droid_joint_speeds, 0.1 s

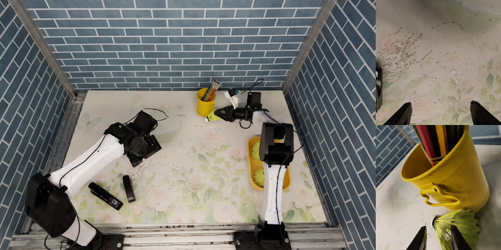R joints -4 141 104 -12 -63 -11, 563 -194 64, 35 87 -35, 67 -50 -55, 29. L joints -34 92 78 -59 -2 -64, 298 115 148, 25 -14 -96, 48 -84 25, 71. Camera -107 -22 926, 57 -2 -82, -2 -100 1

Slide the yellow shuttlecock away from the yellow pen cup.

[0.00, -0.01, -0.01, 0.01, 0.01, 0.03, 0.75, 0.00, 0.00, 0.00, 0.00, 0.00, 0.00, 0.24]
